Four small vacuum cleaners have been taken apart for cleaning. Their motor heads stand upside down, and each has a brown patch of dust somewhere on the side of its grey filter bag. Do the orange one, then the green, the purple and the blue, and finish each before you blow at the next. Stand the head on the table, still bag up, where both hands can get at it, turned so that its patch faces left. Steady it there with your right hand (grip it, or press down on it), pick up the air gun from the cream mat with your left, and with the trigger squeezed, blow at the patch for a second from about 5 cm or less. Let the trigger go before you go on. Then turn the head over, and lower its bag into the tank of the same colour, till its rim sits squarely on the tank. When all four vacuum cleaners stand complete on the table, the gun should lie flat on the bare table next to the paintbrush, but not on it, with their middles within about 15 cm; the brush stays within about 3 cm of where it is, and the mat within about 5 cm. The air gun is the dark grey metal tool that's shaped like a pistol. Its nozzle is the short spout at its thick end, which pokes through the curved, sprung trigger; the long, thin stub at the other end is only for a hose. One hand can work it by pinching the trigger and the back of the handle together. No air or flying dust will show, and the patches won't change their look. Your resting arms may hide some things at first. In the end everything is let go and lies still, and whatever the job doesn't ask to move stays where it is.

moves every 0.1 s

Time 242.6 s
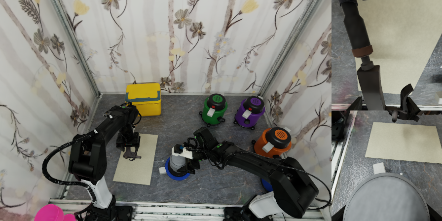C551 R511701337427568502503500600088 L449705354502599483600498503062

L426518520516506500490
L425519522517506501490
L427521522518505502490
L430523521518504503490
L449526518515504503490
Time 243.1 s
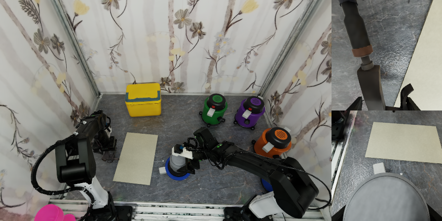C551 R511701337427568502503500600088 L419715356504600495599496510062

L466528516512504503490
L484529513508505503490
L494528510505505502490
L498522508504505502490
L498516507504504501490
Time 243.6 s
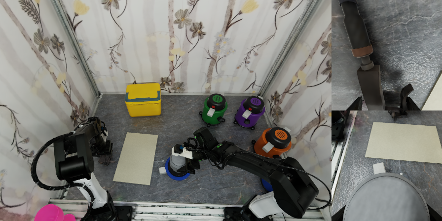C551 R511701337427568502503500600088 L414724357503600497600497509062

L499510507504504501490
L499507507504503501490
L499506506504503501490
L499506505503503501490
L499506505503503501490
L499506505503503501490
L499506505503503501490
